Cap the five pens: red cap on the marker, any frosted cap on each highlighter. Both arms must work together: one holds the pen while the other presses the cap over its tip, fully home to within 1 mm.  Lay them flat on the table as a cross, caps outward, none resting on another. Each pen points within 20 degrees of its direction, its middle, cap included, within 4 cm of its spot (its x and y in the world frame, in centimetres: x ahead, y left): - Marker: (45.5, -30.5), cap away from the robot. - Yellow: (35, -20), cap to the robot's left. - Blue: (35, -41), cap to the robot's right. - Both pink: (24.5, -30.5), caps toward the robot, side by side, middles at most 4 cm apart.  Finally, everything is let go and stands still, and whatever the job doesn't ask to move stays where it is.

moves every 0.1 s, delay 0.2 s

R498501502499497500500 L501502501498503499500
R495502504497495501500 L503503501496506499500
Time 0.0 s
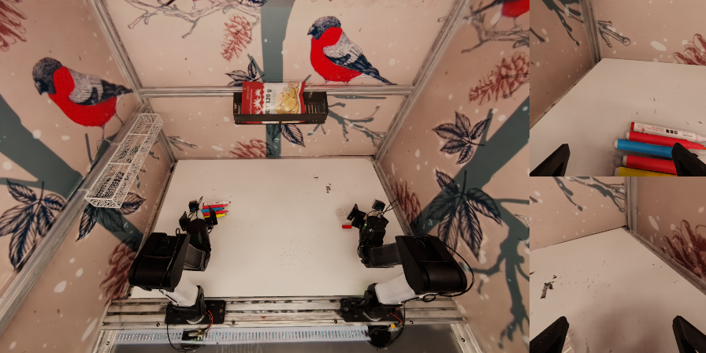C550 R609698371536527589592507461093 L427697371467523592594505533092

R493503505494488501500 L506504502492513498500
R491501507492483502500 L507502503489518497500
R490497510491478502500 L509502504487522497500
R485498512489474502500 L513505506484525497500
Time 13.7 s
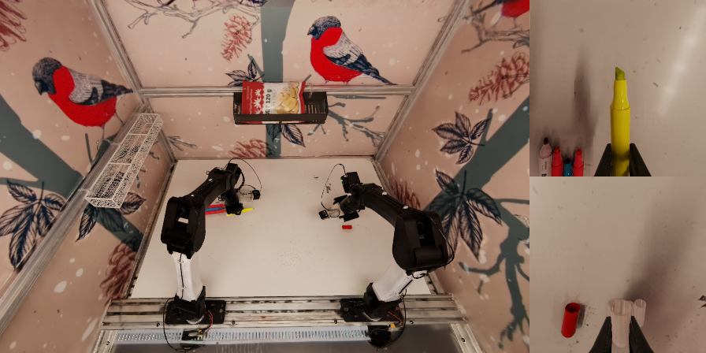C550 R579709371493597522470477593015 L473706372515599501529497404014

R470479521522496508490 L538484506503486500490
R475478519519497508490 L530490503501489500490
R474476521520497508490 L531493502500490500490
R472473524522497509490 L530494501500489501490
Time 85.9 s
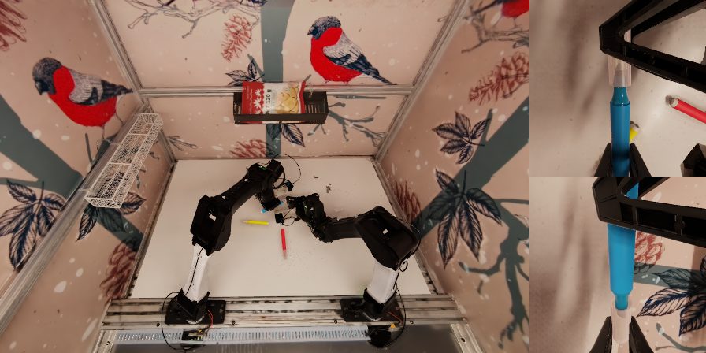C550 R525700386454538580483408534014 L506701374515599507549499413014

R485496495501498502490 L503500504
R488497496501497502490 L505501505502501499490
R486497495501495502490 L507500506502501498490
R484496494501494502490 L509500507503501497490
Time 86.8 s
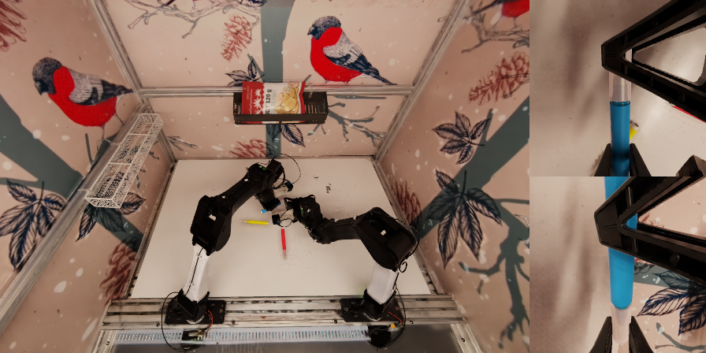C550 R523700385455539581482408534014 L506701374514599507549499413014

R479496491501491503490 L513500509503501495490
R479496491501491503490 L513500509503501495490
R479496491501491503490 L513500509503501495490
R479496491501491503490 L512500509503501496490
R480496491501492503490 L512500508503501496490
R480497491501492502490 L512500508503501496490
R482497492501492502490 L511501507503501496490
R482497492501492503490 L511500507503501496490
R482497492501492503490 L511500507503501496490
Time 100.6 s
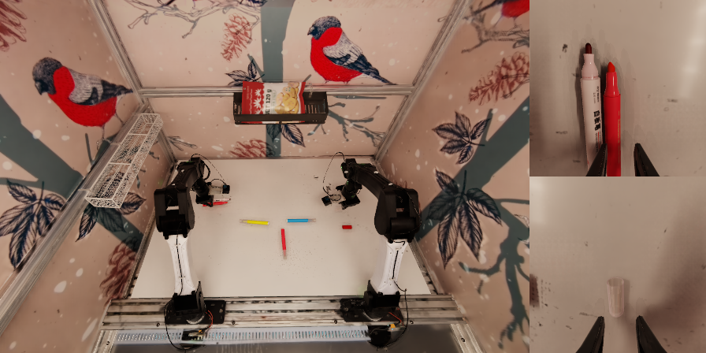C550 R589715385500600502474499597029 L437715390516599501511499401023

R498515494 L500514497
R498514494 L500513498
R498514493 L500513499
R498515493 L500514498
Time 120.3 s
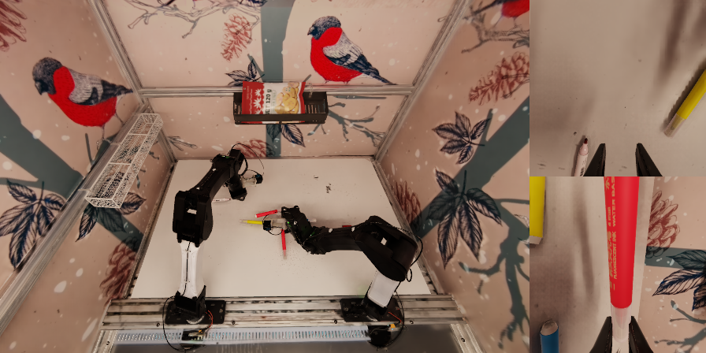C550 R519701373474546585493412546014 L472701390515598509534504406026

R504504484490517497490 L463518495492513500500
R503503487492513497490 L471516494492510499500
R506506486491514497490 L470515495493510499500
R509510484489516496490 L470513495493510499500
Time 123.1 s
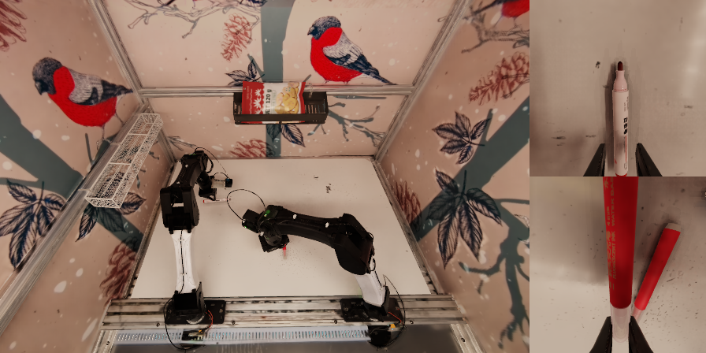C550 R511710335513599509595485528014 L440712397517599500510499400026

R504512477492520508490
R505510483494514504490
R506510486495509501490
R508509488496504499490
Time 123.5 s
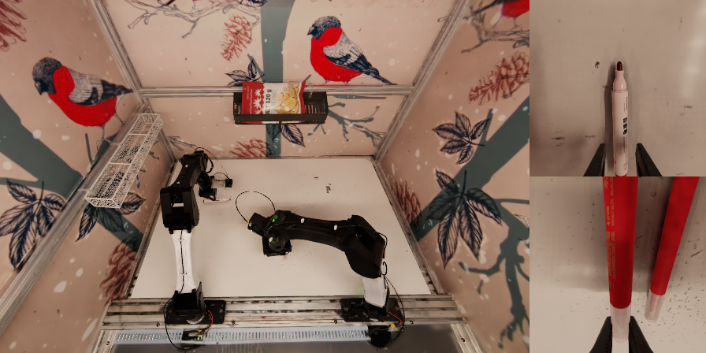C550 R511713330501600503600499508014 L440712397517599500509498400026

R510509488496502497490
R511508488496501496490
R512508489496500496490
R514511489495500495490
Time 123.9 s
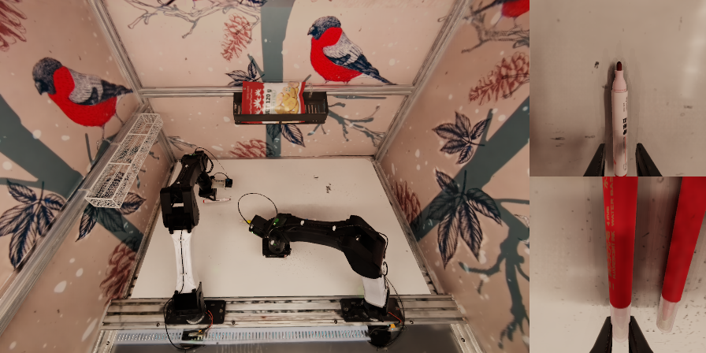C550 R510716329497600503600503502014 L440712396517599500509498400026

R515512488495499494490
R515511488495499494490
R516509488495499493490
R516508487495499493490
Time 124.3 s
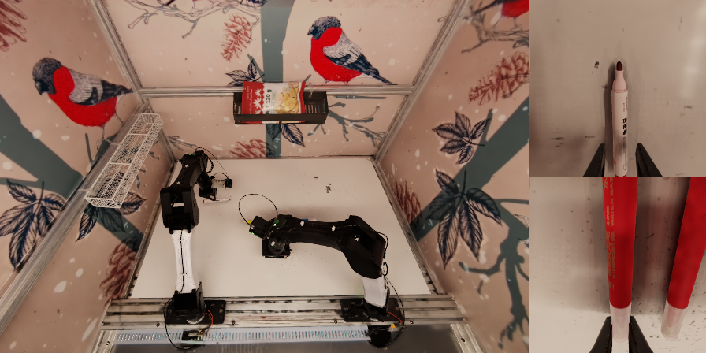C550 R509717329495600503600505502014 L440712396517599500509498400026

R516507488495499492490
R517507487495499492490
R517507487495499492490
R516507489495499493490
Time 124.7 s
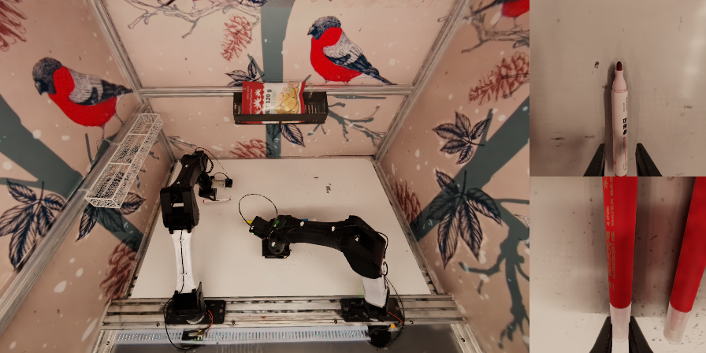C550 R509718329495600503600505502014 L440712396517599500509498400026

R514505491496500494490
R509504494497500496490
R505503496498500497490
R503502498
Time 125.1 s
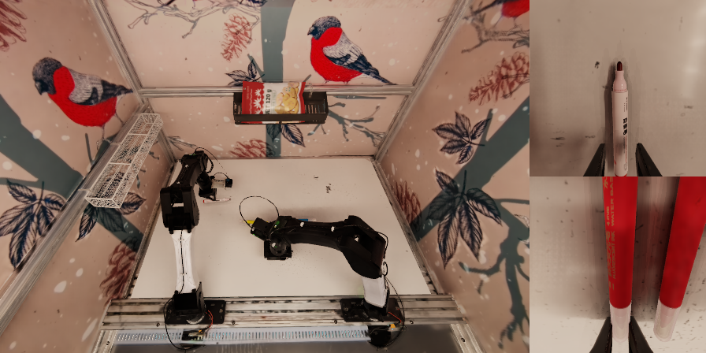C550 R512719327499600501600501502014 L440712397517599500509498400026

R501502499
R500502500
R499502501
hold
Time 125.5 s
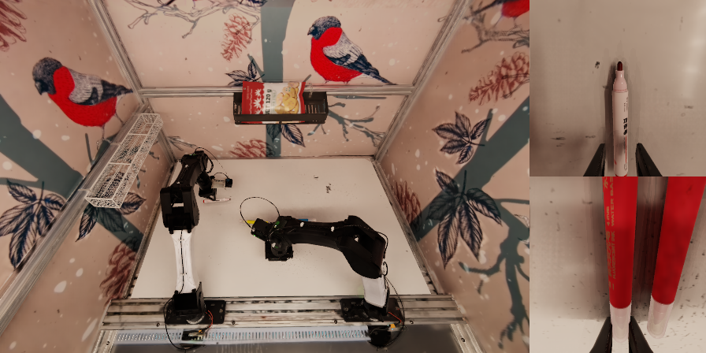C550 R513719327501600499600499502014 L440712397517599500509498400026

hold
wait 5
R499500501500500500514
R499500501500500500514
R499500500500499501512
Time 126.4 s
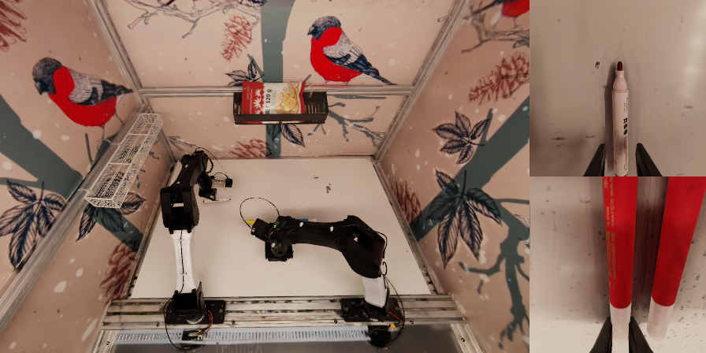C550 R513720327501600499600499502015 L440712397517599500509498400026

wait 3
R499496500
R499492500
R499484500
R498476500
R501464502501497501500
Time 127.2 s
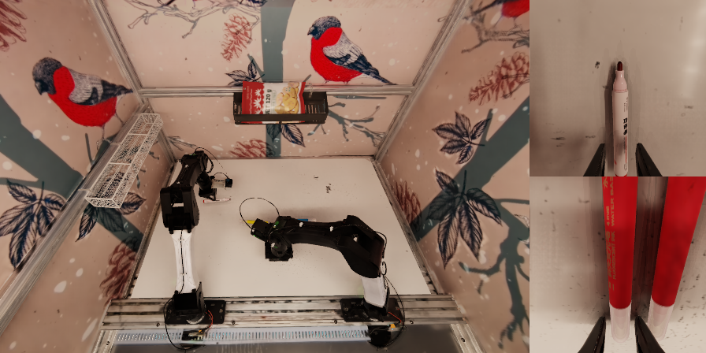C550 R513720326501600499600499502027 L440712397517599500509498400026

R505456502501494500500
R520458507501487500500
R532463511501480501500
R544473515501476501500
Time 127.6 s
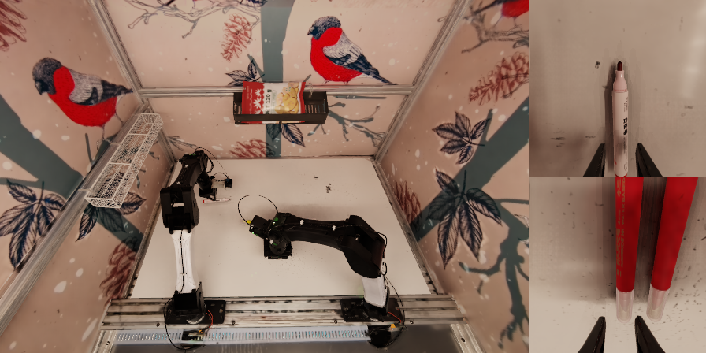C550 R512714327501600498600499504027 L440712397517599500509498400026

R550484515501472499500
R537490507501477499500
R534492508501475499500
R536492511502473500500
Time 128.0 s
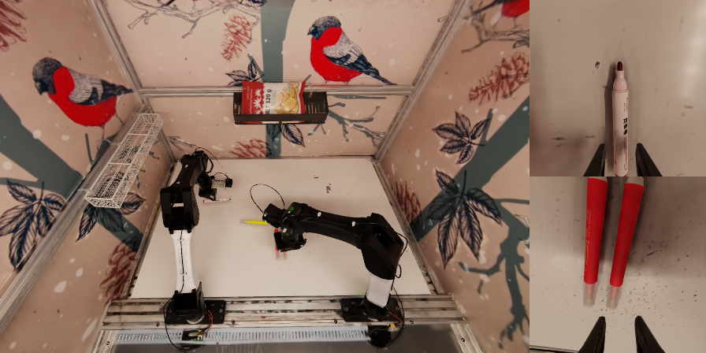C550 R523708332500600498598500522027 L440712397517599500509498400026

R542492514502470501500
R546491518502470502500
R530491513503476502500
R529492512503474501500
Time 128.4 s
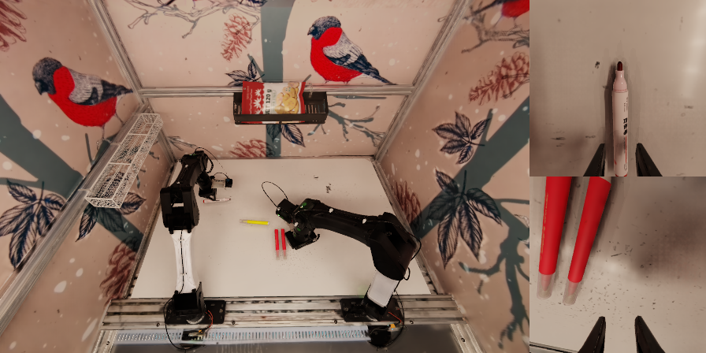C550 R535709336502600496590500543027 L440712397517599500509498400026

R532493513503472501500
R540494515503470501500
R546493518503469501500
R531492511503475501500
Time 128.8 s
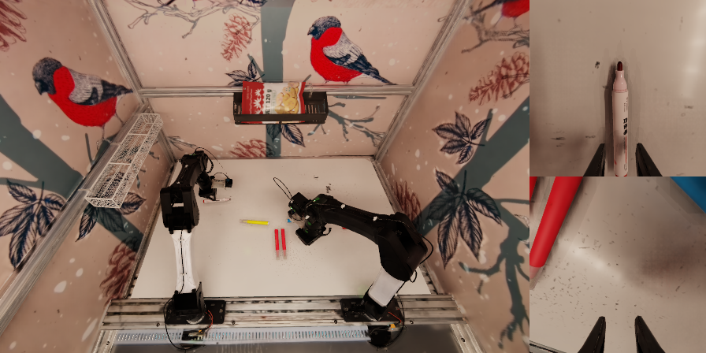C550 R545709341501600497579501562027 L440712397517599500509498400026

R529493510503474501500
R533494511503472500500
R540495513502470500500
R545494515502469500500
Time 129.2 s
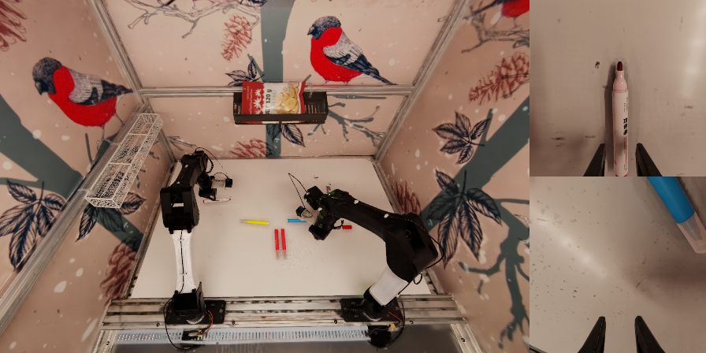C550 R556709346501600498563501577027 L440712397517599500509498400026

R530494509503475500500
R530495508502473500500
R533496509502471500500
R540498512502469500500
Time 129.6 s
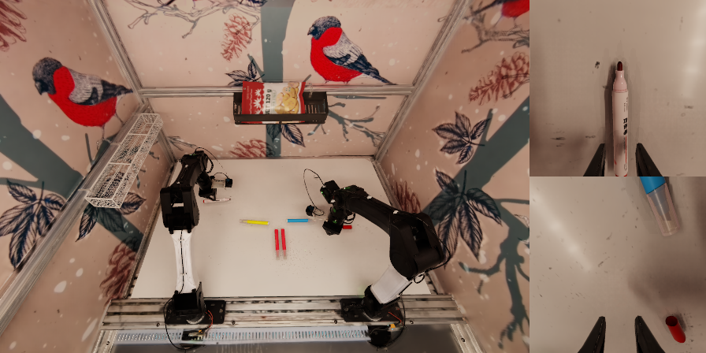C550 R568709351500600498545502589027 L440712397517599500509498400026

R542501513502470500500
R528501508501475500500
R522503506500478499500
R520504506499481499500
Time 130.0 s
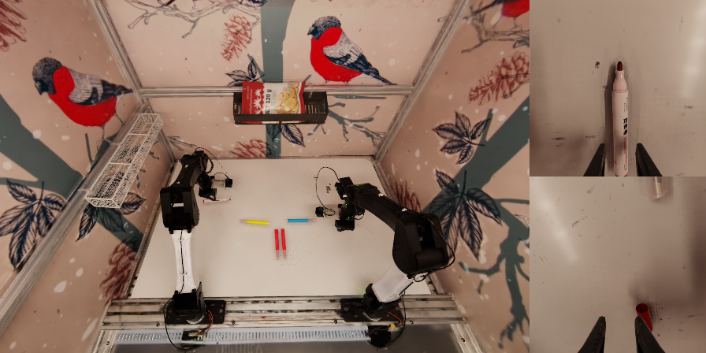C550 R580709356500600500524500597027 L440712397517599500509498400026

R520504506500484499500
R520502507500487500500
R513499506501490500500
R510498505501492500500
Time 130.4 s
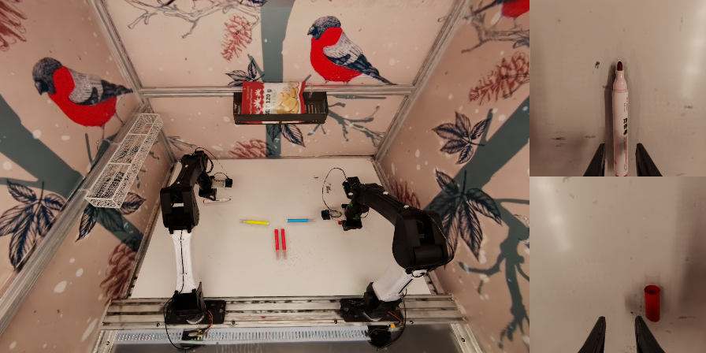C550 R586712357500600499508501600027 L440712397517599500509498400026

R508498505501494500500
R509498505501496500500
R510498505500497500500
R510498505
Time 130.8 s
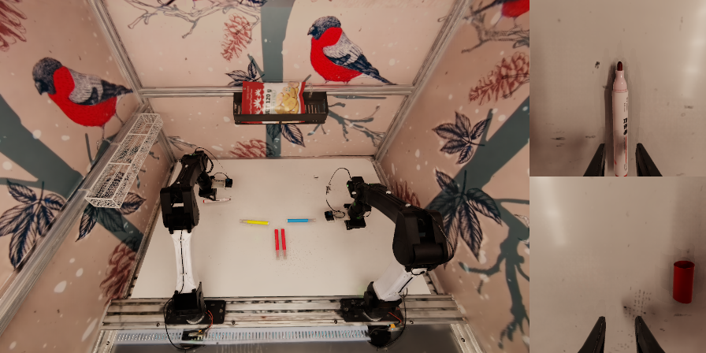C550 R589713359500600500502500600027 L440712397517599500509498400026

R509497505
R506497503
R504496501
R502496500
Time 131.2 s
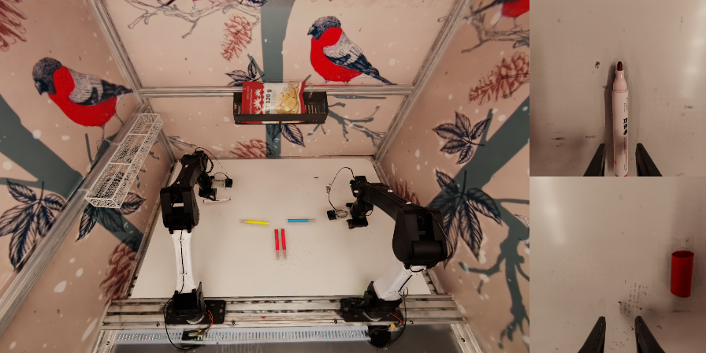C550 R592713360500600500501500600027 L440712397517599500509498400026

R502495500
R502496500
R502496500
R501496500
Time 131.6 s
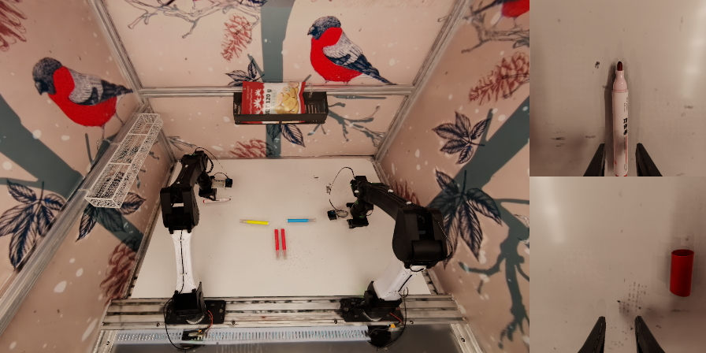C550 R592714361500600500500500600027 L440712397517599500509498400026

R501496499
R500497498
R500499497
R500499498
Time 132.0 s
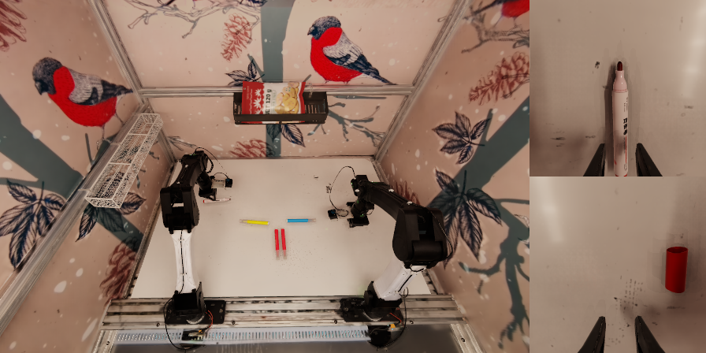C550 R593713361500600500500500600027 L440712397517599500509498400026

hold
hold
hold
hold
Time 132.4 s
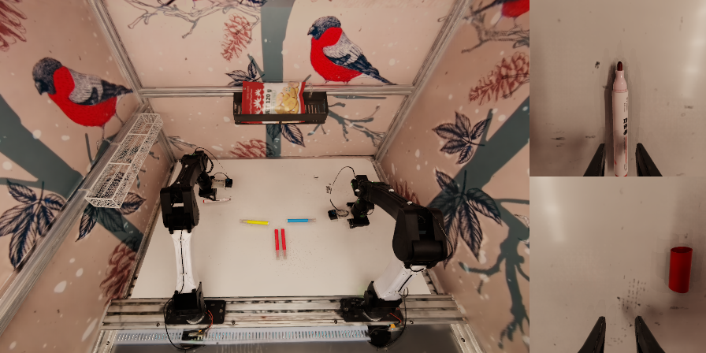C550 R593713361500600499499501600027 L440712397517599500509498400026

R496496507501498500500
R493493513501496500500
R488492521501493500500
R486496522499491500500
R484500517497490499500
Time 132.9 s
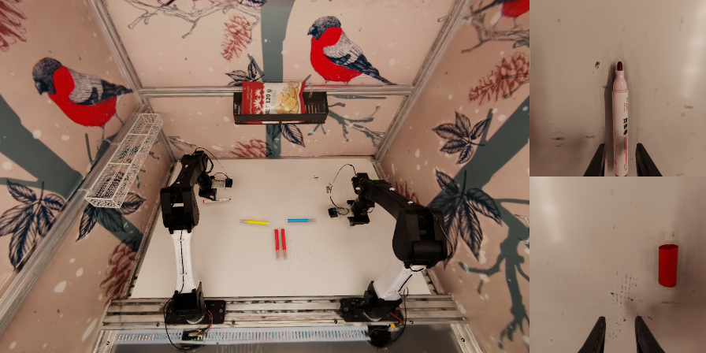C550 R593710364500600502499498600027 L440712397517599500509498400026

R487503508496492499500
R489505505497493499500
R491507505497494499500
R491509507497495499500
